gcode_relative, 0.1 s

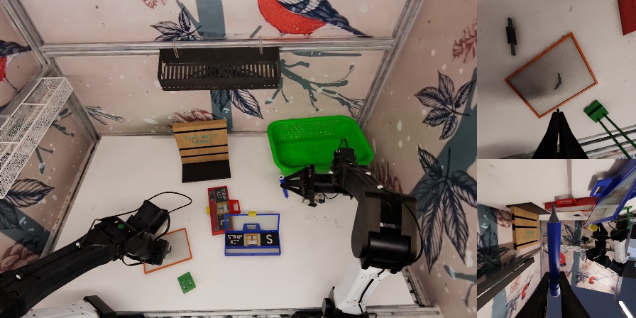R 364 -204 170, 23 93 -28, -97 23 -2, 13. L 187 185 68, 18 -9 -98, -27 -96 4, 4. Camera -116 -58 876, 63 0 -77, -2 -100 -1

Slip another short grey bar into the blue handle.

T1 G91 G1 X0.0 Y0.0 Z0.0 A0.0 B0.0 C0.0 S0.0
T2 G91 G1 X6.0 Y-12.7 Z9.9 A-1.6 B-3.6 C0.6 S0.0
